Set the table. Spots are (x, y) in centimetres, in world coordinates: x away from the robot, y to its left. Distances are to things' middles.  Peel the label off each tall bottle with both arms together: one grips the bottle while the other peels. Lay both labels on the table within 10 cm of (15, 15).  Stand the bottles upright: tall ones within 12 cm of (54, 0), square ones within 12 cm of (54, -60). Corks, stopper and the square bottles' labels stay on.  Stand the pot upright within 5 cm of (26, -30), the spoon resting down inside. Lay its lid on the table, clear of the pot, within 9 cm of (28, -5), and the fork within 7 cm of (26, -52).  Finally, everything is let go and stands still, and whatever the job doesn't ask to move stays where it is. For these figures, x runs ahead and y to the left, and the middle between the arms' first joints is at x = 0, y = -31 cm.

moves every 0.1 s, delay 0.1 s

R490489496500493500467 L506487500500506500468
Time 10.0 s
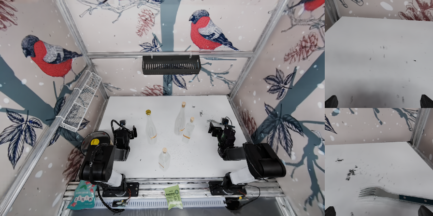C550 R600696377513525596599499487095 L441700376488536592599498514095

R481478491500487500467 L513474501500512500468
R466460484501476500483 L521451496501520500483
R455452478500468499500 L527436492502525501500
R447455472495463498500 L529437477499525501500
R444460468491460498500 L530448465495524502500
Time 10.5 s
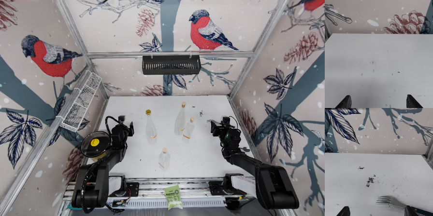C550 R591680372492518598600499508062 L445681374503529596600498498063

R441468462486459496500 L532462455491521502500
R440475456483459495500 L533467451490519501500
R438478453481459493500 L539469452491516501500
R436477451480460491500 L545467454493515500500
R442480456482465490500 L549468458495513500500
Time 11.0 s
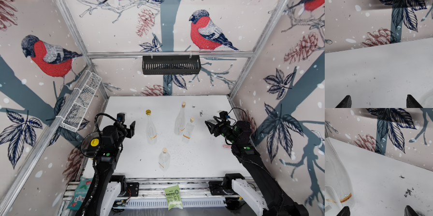C550 R568657359446529579582496558062 L461655357529526592595500470063

R451484460484470490500 L545465462497509500500
R471498472487481492500 L536471471497504500500
R487506481490490495500 L526473477499499500500
R497510488494496497500 L507483490499494500500
R499502491498497499500 L495493499499492500500
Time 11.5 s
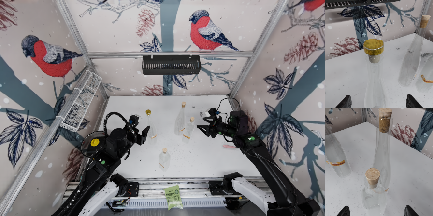C550 R557654351432544559565499576062 L482642343547526585588500452063

R498497494 L488497505499491500500
R498496495 L490496504499494499500
R498495496 L493495502500496499500
R498494497 L495494502500497499500
R499495499 L497493501
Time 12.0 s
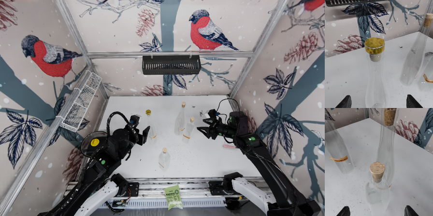C550 R557654350431545557564500577062 L479643344541528587590500457063

R499496500 L498494500
R500497500 L499497500
R500498501
hold
hold
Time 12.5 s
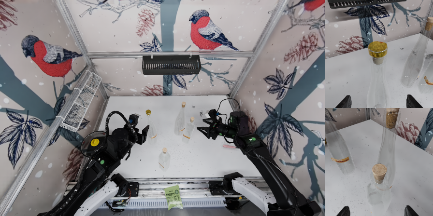C550 R556653350431544557563499577062 L479642344540527588591499459063

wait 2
R493505508 L505504510
R485510515 L509508521
R476516524 L516512534
R473521531500503500500 L522514541
R475524533499505500500 L524512539503503498500
R478522531500506501500 L523509534504504498500
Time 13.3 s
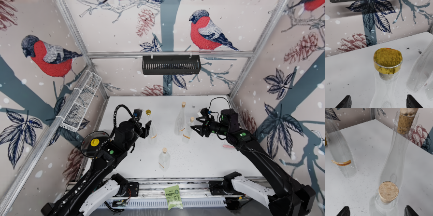C550 R546658355428545553559499581062 L482648357535532588593500463063

R489514523501507501500 L516502520505504498500
R497508515501506501500 L510494508506504497500
R503505509501506501500 L506492501506503498500
R503506506500504501500 L505496499504503499500
R503508504499504500500 L504499498503503500500
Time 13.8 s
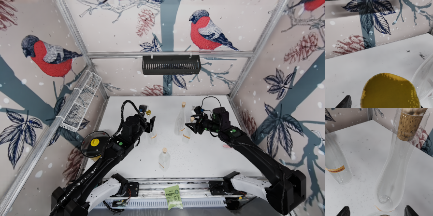C550 R542660360429543556561498579062 L486648363537530588592499462063

R503510503498504500500 L504501498502503500500
R503509502498503500500 L503502498501503500500
R501505501 L503502498
R500502501500501500460 L502500499501501500460
R500500501500500500460 L500500499501500500460
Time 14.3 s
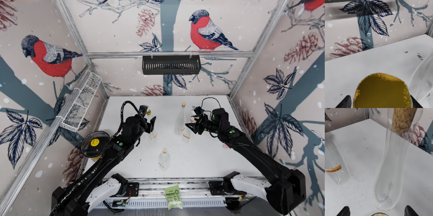C550 R543662361431544558564499577043 L487649362539528588591499460044

R500501500500500500460 L500500500500500500460
R500501499500500500472 L499501500500500501472
R499501499500499500473 L499501500500499501473
R500501499500499500473 L500501500500500501473
hold
R500489499 L499488501
R500477499 L500476500
R499462499 L500461500
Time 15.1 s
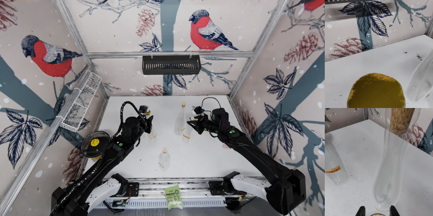C550 R543662361431545557564499577028 L487648362539530587591500459028

R499447500 L500447500
R499450501503499501490 L500449501504499497490
R499461501505499502490 L500454501507499495490
R499478499504499501490 L500465501508499494490
R499485499503499501490 L500471502507499495490
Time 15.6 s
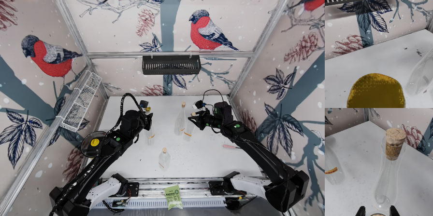C550 R543653361432548556564501577028 L486643362538537585591501459028

R498482500504499502490 L500469503508499494490
R498480502506499502490 L501466503509499494490
R498479502506499502490 L501466503509499493490
R498481502506499502490 L500471503508499494490
R498487501504500502490 L500480502506499496490
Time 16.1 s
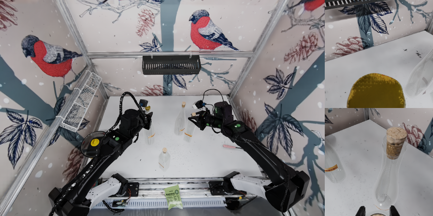C550 R543650361432546556564500577028 L486638362539533586591500459028

R499493500 L500489501504499497490
R499495500 L499495501
R500495501 L500497500
R500496501
R500496501
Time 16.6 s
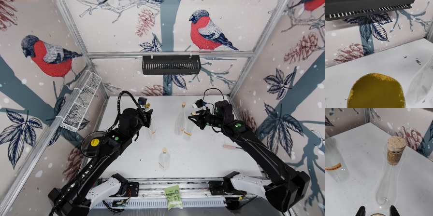C550 R543649361431545557563500577028 L486635363539529588592500460028

R501497500
R501498500
hold
hold
hold
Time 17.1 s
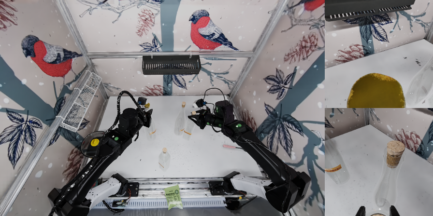C550 R543648361431544557563499577028 L486635363539528588592499460028

L500502500
L500503500
L500503500
L500503500
L500503500
L500503500
R515502506500499500490 L496500515499504501490
R529502511500497500490 L492497529499507501490
R542502527500496500490 L486492552499515501490
R543502537499492499490 L486484566501523501490
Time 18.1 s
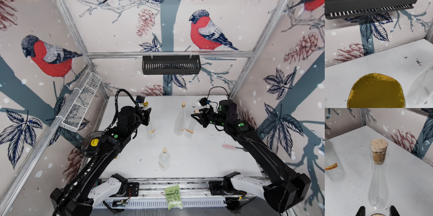C550 R552647366433543561567498574028 L481637371539532586591498460028

R529501552498489499490 L489477570504533499490
R517502559497488500490 L494474565506542499490
R507502562497489501490 L497482559506545498490
R503502563496490502490 L496492555504544499490
R504506564496492502490 L496511543500539499490
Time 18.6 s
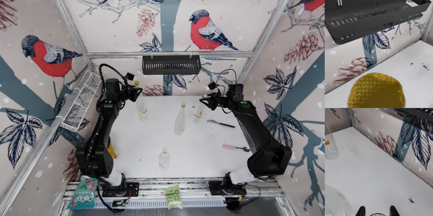C550 R563644396432543559564496577028 L469630406564527572575500434028

R507511566495493501490 L496527534497533498490
R507525555494494501490 L500536512494525497490
R505535543493494502490 L504538496492519496490
R501545520491495502490 L508529485492514496490
R498546506491495502490 L509519484494512496490
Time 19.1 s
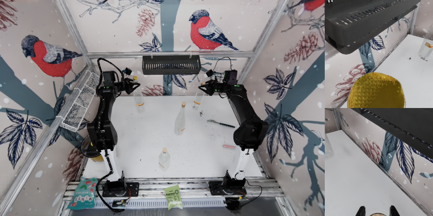C550 R567649422431542559563494578028 L465639419577528557559502419028

R496537497493495502490 L507519486495510496490
R496532495495495503490 L506519487495508496490
R496527495496495503490 L505520488495507496490
R496524495497496503490 L505516488495507496490
R497517495498496502490 L505506488497507496490
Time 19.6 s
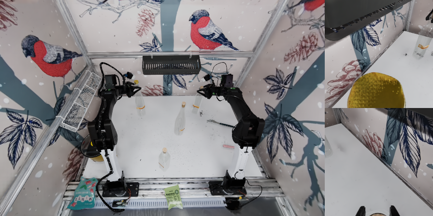C550 R567658422430544556562497579028 L466647419579530554557500418028

R497512494498496502490 L505500488498507496490
R497508494497496502490 L505499487498507496490
R497508493497496502490 L505501487497507496490
R497508493497496502490 L505501486496507496490
R497508493497496503490 L505501487496506496490
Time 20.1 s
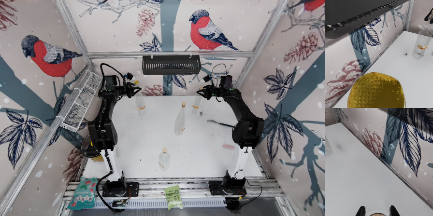C550 R566659422430544556561496579028 L466647419580528553555501417028

R498508493496497502490 L503501489496505496490
R499508494496498502490 L502501491496503497490
R499505496497499501490 L501499494497502498490
R499505497 L500498497
R500504498 L500497498
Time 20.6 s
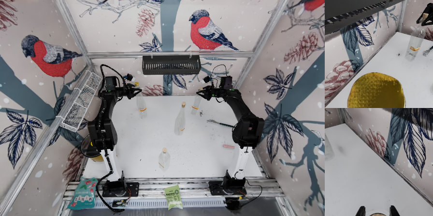C550 R566660421428543554559499580028 L467648416583528549552496414028

R500503499 L500497500
R500503499 L500496500
R500502500 L500496501
L500496501
L500496501
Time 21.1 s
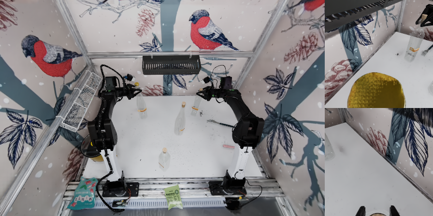C550 R566661420428544553559500581028 L467648416583528548551495414028

L500496501
L500496500
L500497500
L500497500
L500497500
L500497500
L500498500
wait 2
R500500501500500500535 L500499500501499501535
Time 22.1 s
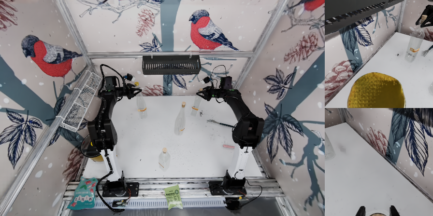C550 R566661420428544553559500581028 L467647416583527548551496414028

R500500501500500500535 L500499500501499501535
R500500501500500500529 L499500500500499500529
L499513503496499500500
R501502500 L498529507491498500500
R501502500 L497533508490498500500
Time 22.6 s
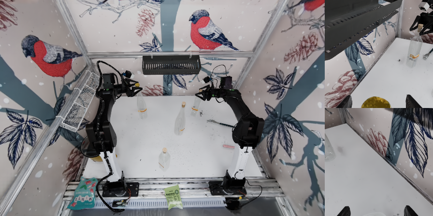C550 R566660421427543553559500581061 L468638414584523550550505414062

R501503500 L497533508490498500500
R511497492 L485526500491498500500
R521492484 L472515490493498500500
R527487472 L459502477496490501500
R527482461 L453494467499484502500
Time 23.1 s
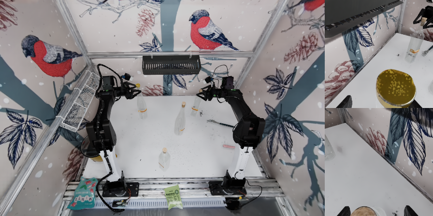C550 R570660420428544554560500580061 L462646414582527550553496415062

R512484443500497499500 L458488458501475503500
R499489432500494500500 L461475460506468505500
R482498424499490500500 L463473465508463507500
R470501424499487500500 L460476471507460507500
R461504426499484500500 L459487473505458505500
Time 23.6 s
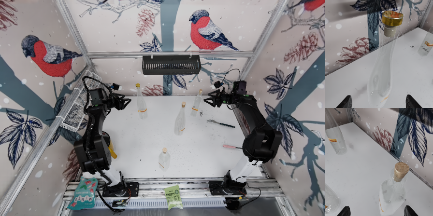C550 R573653396426543552557499582061 L446649395557535574581493441062

R454506427498481500500 L457495471504456504500
R451507428498479500500 L458501465503454503500
R451508428497479500500 L459501461504454503500
R451509427497478500500 L460502455506453503500
R453508427496478500500 L464506452506454503500
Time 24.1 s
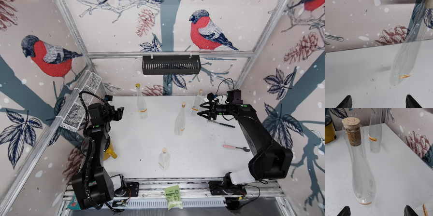C550 R554652369416543532534497594061 L434656379511540591599496490062

R454508427496477500500 L464511448506453503500
R455508428496477500500 L462513445506452503500
R456509427495477500500 L458517441505451503500
R457509428495477499500 L455520436504450502500
R458508429495477499500 L453525432503449501500
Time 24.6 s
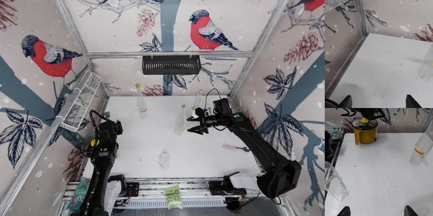C550 R534651342409542503501495600061 L426666358465538586592500538062

R459509431495478498500 L453528428502449501500
R466510441495481498500 L455527432502453501500
R471509451496485497500 L459524437502457502500
R484509474497493497500 L470514455502469502500
R493510489498499497500 L482504472503481503500
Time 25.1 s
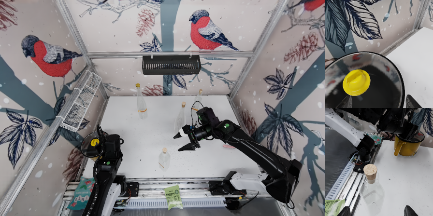C550 R519650317413541474471497596061 L413677336428538558563501577062

R499511499498502497500 L489496484504489502500
R501511501498503496500 L493495490503493502500
R502512501498503496500 L495496493502495502500
R502511501497502496500 L496495494502496502500
R502510500498502497500 L497495495502497502500
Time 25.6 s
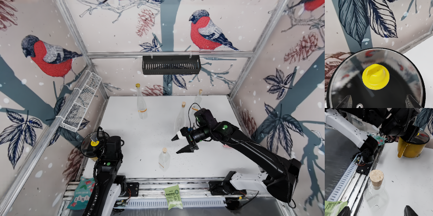C550 R519652318413542476472498596061 L411677333423537553557500582062

R502505499 L498497497
R501504499
hold
hold
hold
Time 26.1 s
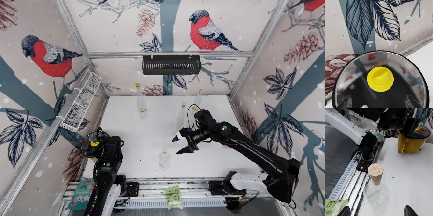C550 R519653318413544477474500596061 L410676332422535552555500583062

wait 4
R490505496 L489499509
R480509493 L478499518
R469516491 L471506524
R461518494 L474512532501505500500
R460518498 L487512529503508500500
R461517502500504501500 L495507524505509501500
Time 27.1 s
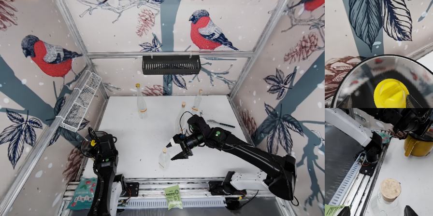C550 R509659311415544472469501595061 L400683336420539545550504586062

R474509506501504501500 L501497517507508501500
R484503509501504502500 L502497511504506501500
R492499509501503502500 L501496508503504500500
R495500506 L501496506502503500500
R496502505 L500497505
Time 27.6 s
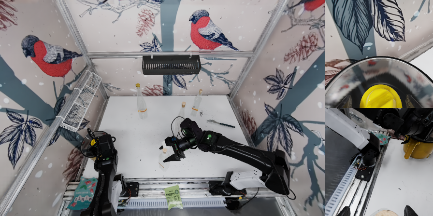C550 R504661311414544475472500596061 L400683339422536551555501584062

R497503505 L500497504
R497504504 L500498503
R498503503 L500498502
R499502501500501499460 L500499501500501500460
R500500501500501500460 L500499501500500500460
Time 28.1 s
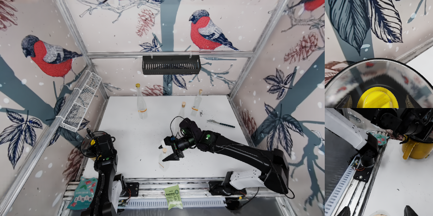C550 R503662312413544476473500596043 L400683340423536553556500583044

R500500501500500500460 L500499500500500500460
R501500500500500500473 L500499500500500500470
R500500499500500500473 L500498500501500500471
R500500499500499500473 L500500500500500500471
R501487499 L500493500
R501475500 L500486500
R500460499 L500477500
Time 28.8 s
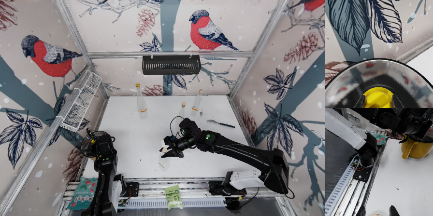C550 R503662312414545476474501596027 L400682340423536553557500582031

R499446499 L500470500
R499451499503499504490 L499472501
R500466498503499504490 L499475502504499502490
R501483497502499503490 L498482501504499502490
R501487497501499502490 L498483501504499502490
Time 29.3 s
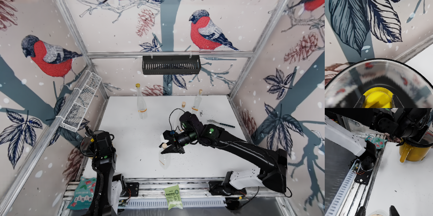C550 R503652313415547476475502597027 L401680340424540551557503582031

R499484497502498504490 L498481502506498502490
R499483497503498505490 L498480503506499502490
R498482498503498505490 L498481503506498502490
R498483498503498505490 L497485501505498502490
R499486498502498504490 L498492500503498502490
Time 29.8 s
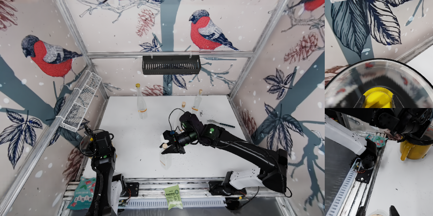C550 R503650313414546477475501597027 L400676340424538552557501582031

R500492497501498503490 L498497499
R500496497 L498497500
R501497497
R501498498
R500498499
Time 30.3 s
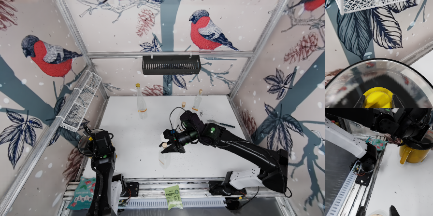C550 R502649313414545476474501596027 L400675340422536551555501583031

hold
L501502501
L501503500
L501503500
L501503500
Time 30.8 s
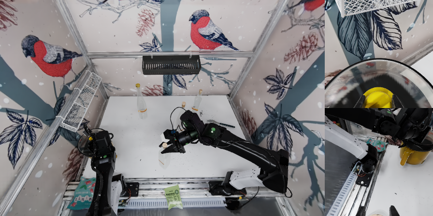C550 R502648312414544476473500596027 L400674340422535552555501583031

L501502500
L500502500
R501502500 L500502499
R501502500 L500502499
R501502500 L500502499
R501502500 L500502499
R512502511500505499490 L515498503500503499490
R524502522500509499490 L530494506500505499490
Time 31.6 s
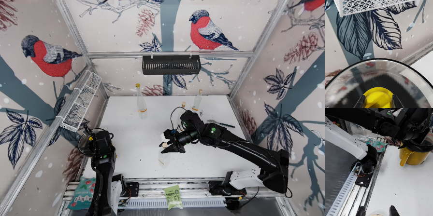C550 R503648312413544476473499596027 L400674340422535552556501583030

R541501538500515499490 L553491510500509499490
R553501549499518499490 L564486509500510500490
R559503552498519498490 L568487506500509500490
R559506550497518497490 L565493502499506501490
R558508547496517497490 L562504499497504502490
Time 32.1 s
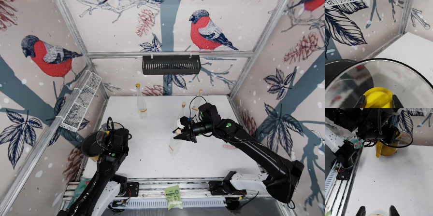C550 R523645334409541502501496600027 L432670349441536572576496565030

R557508546495517497490 L560509498498505504490
R557504546496516498490 L555517499500504504490
R556500548496516499490 L550522500502504504490
R554498551497515500490 L539533502503502503490
R553499552496515501490 L531543503503502503490
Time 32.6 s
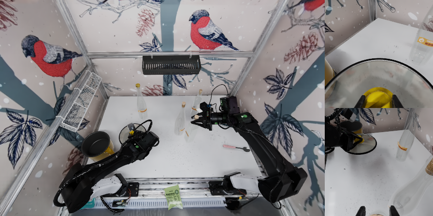C550 R548645356414543528530496595027 L461681353453540579586501551030

R552500552496515501490 L521554504504500503490
R551500553496515501490 L515564503504500504490
R550498555496515501490 L507558501503499504490
R550498558496516502490 L501546501505498502490
R549499561496516502490 L498525501506498501490
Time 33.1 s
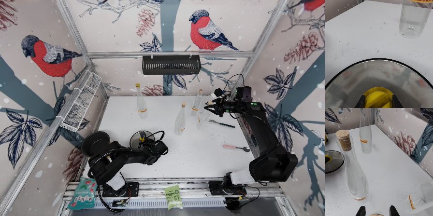C550 R568644377423543546550496587027 L469704354455540580587502549030

R548501563496516502490 L495514500505498502490
R547504568496516502490 L493505498504498504490
R547506571496516501490 L490501496502498506490
R545512574496515501490 L488502494500498508490
R542516576495514501490 L487502493499498510490
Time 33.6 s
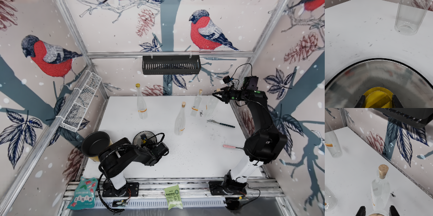C550 R586643403431542560564496576027 L471709356457538582587493549030

R536525567495513501490 L486503492498498510490
R531531557494511501490 L486503492498498510490
R522537534493509502490 L487503493498498510490
R515537521495507501490 L490502494498499508490
R510531509495505501490 L494500496498499505490
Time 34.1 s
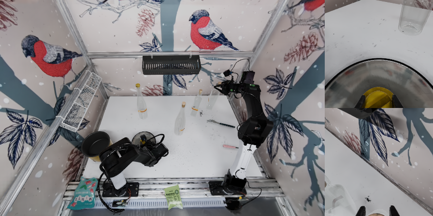C550 R596653426438542566572498569027 L469710354454536581587498550030

R508525506497504501490 L497499498499500503490
R508516505499504500490
R508514504499504500490
R507508502499504500490
R507502502499504500490
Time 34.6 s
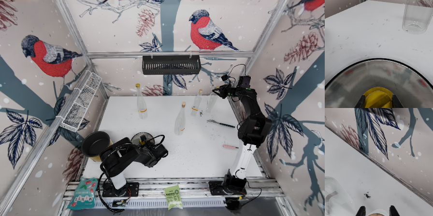C550 R596661427438544565572500569027 L468710354452535580586501550030

R507498501499504500490
R507497501499504500490
R507498500499504500490
R507498500499504500490
R506498500499503500490
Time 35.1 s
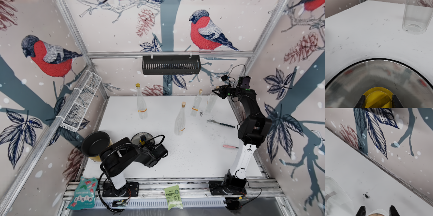C550 R596662428438543566573500568027 L468710354452535580586502550030

R504497499
R502496499
R500496499
R499496498
R499497499
